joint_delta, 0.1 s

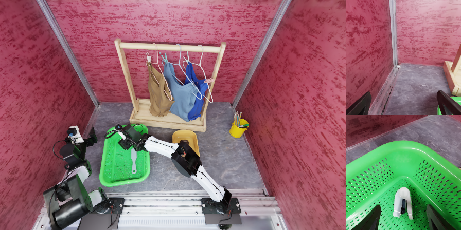R joints 58 141 117 -14 0 1, 349 259 93, 42 66 -62, 85 -53 0, 67. L joints 33 69 18 50 21 0, 332 451 207, 98 21 -2, 21 -98 1, 92. Camera -120 -26 899, 64 -3 -77, 0 -100 3

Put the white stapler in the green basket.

R501329360511499502522 L500500500500500500501
